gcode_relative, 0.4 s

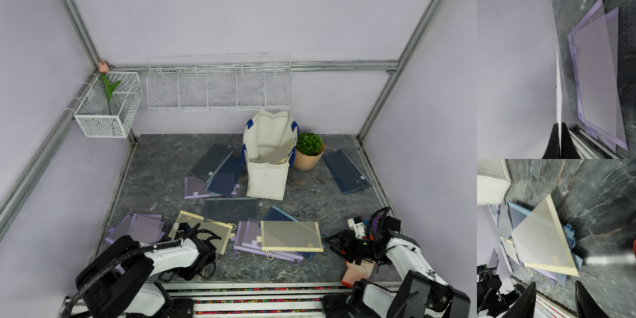R 185 -259 65, 39 63 -68, -37 -56 -74, 41. L 170 350 107, 47 81 -35, -17 -30 -94, 2. Camera -109 70 900, 63 -2 -78, -2 -100 0

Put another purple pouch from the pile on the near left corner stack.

T1 G91 G1 X0.0 Y0.0 Z0.0 A0.0 B0.0 C0.0 S41.9
T2 G91 G1 X-2.7 Y14.6 Z-22.9 A0.1 B0.5 C0.0 S0.0
